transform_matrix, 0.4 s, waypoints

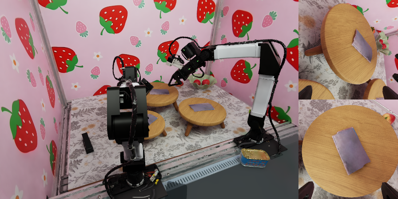R 371 -40 213, 49 48 -73, 70 -72 -1, 95. L 317 163 192, 68 -51 -53, 3 -70 71, 96. Camera -410 397 612, 81 -30 -51, -35 -94 -1
right matrix: 0.525 0.698 0.487 0.371 0.503 -0.716 0.484 -0.040 0.687 -0.010 -0.727 0.213; gripper: 0.095
left matrix: 0.734 0.030 0.679 0.317 0.498 -0.704 -0.507 0.163 0.462 0.710 -0.531 0.192; gripper: 0.096

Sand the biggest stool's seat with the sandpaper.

done
